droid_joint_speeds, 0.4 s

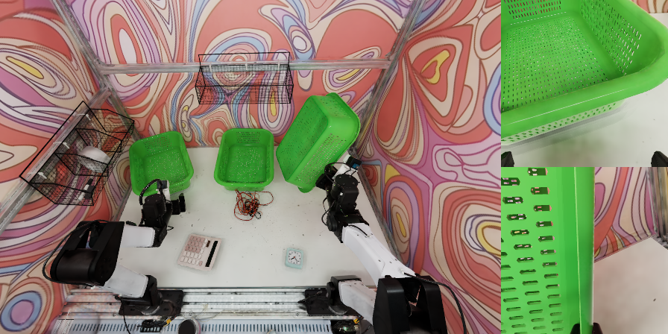R joints 3 64 32 22 11 24, 379 -319 242, 98 -13 -17, -19 -90 -38, 7. L joints -3 88 20 44 -9 1, 376 313 83, 90 12 -42, 10 -99 -8, 91. Camera -122 -52 853, 65 3 -76, 0 -100 -3

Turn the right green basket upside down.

[-0.06, 0.35, -0.06, 0.29, -0.06, 1.10, 1.00, 0.00, 0.00, 0.00, 0.00, 0.00, 0.00, 0.00]
